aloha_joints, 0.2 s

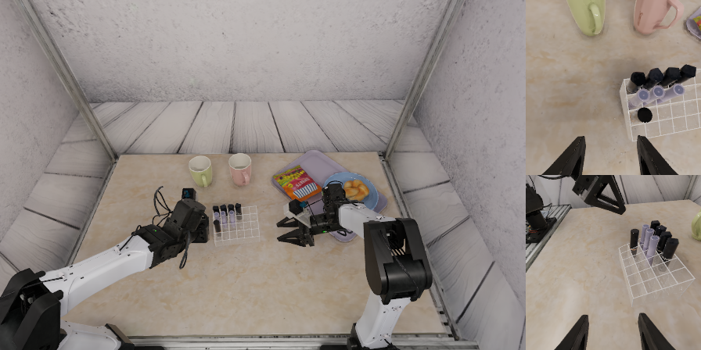R joints 7 103 59 -32 -68 -70, 313 -113 120, -1 93 -36, 100 -2 -7, 45. L joints -36 81 51 -20 -21 -28, 332 137 134, 70 -7 -71, -4 -100 6, 46. Camera -129 -57 884, 66 0 -75, 0 -100 0
[-0.632, 1.406, 0.889, -0.355, -0.359, -0.485, 0.49, 0.116, 1.793, 1.034, -0.554, -1.190, -1.218, 0.48]

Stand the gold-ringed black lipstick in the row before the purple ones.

[-0.614, 1.342, 0.865, -0.394, -0.378, -0.505, 0.49, 0.116, 1.793, 1.034, -0.554, -1.190, -1.218, 0.49]
